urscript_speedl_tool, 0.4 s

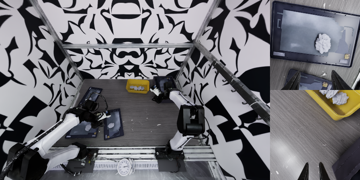R 174 702 452, -48 82 32, 68 13 72, 20. L -251 715 245, 31 95 9, 37 -3 -93, 57. Camera 801, 0 78 62, 100 -1 0

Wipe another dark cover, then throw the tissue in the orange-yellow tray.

speedl(in_tool([0.010, -0.052, 0.034, 0.14, 0.00, -0.15]), a=5) # right
rq_move(200) # right
speedl(in_tool([0.041, 0.035, 0.034, 0.01, 0.00, -0.01]), a=5) # left
rq_move(103) # left
